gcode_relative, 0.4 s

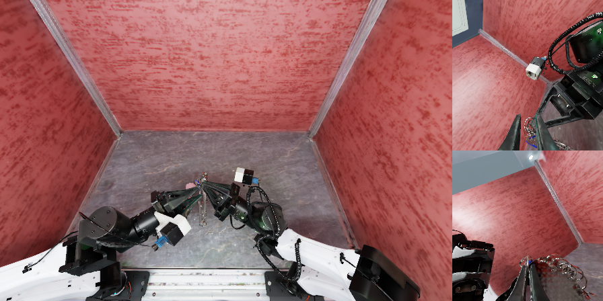R 201 -9 333, 42 82 38, 85 -21 -48, 2. L 155 13 374, 54 -84 9, -49 -40 -78, 16. Camera -53 -61 798, 64 -1 -77, 0 -100 1

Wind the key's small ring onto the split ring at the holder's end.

T1 G91 G1 X14.1 Y2.6 Z-13.3 A-2.0 B0.2 C-6.4 S0.0
T2 G91 G1 X13.3 Y-0.9 Z-10.1 A8.1 B9.9 C11.1 S17.0
